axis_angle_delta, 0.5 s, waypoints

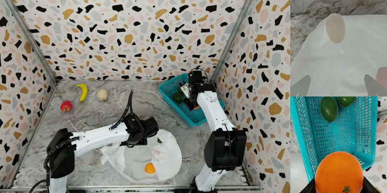R 409 -334 188, 42 -24 -88, 41 -81 42, 61. L 236 -3 115, 33 13 -93, 9 -99 -11, 90. Camera -121 -55 888, 63 -2 -77, -1 -100 1

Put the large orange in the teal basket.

right position: 4.8 -9.1 -2.9; rotation: 0.17 0.21 -0.96 12.4; gripper: 5.0
left position: -8.0 -14.0 -0.8; rotation: -0.98 -0.13 0.12 13.6; gripper: 9.1
